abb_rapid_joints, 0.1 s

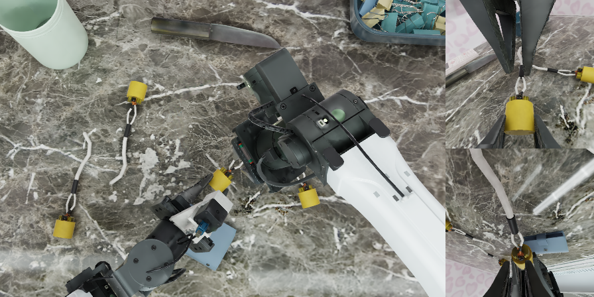R joints 32 111 91 -61 -20 90, 310 -43 118, -5 37 -93, -84 -51 -16, 18. L joints -53 99 24 55 -12 11, 273 1 84, 72 -61 -34, -69 -68 -24, 31. Camera 225 4 768, 16 -2 -99, -1 -100 2
T_ROB_R: MoveAbsJ [31.7,110.6,91.4,-61.2,-20.3,90.2], vmax, fine, tool0;
T_ROB_R: g_MoveTo 17.8;
T_ROB_L: MoveAbsJ [-52.6,98.8,24.5,54.7,-12.2,11.2], vmax, fine, tool0;
T_ROB_L: g_MoveTo 30.9;

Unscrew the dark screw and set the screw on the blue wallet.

T_ROB_R: MoveAbsJ [31.7,110.3,91.1,-61.8,-20.6,90.4], vmax, fine, tool0;
T_ROB_R: g_MoveTo 17.0;
T_ROB_L: g_MoveTo 0.0;
